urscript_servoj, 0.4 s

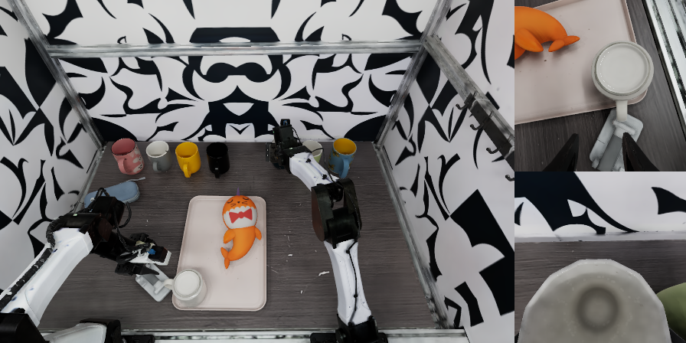R joints 16 138 114 -21 12 11, 623 -165 84, 73 0 -68, 0 -100 0, 83. L joints -3 70 51 -67 33 100, 184 199 125, -1 -56 -83, -97 20 -13, 44. Camera -118 -64 897, 62 -1 -78, -1 -100 0
servoj([0.2857, 2.4035, 1.9935, -0.3607, 0.2103, 0.1848]) # right
rq_move(30) # right
servoj([-0.0547, 1.2258, 0.8846, -1.1778, 0.5792, 1.7442]) # left
rq_move(137) # left

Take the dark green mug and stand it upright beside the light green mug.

servoj([0.2990, 2.3856, 1.9768, -0.3891, 0.2084, 0.1934]) # right
rq_move(75) # right
servoj([-0.0516, 1.2495, 0.8657, -1.2598, 0.5800, 1.7390]) # left
rq_move(134) # left
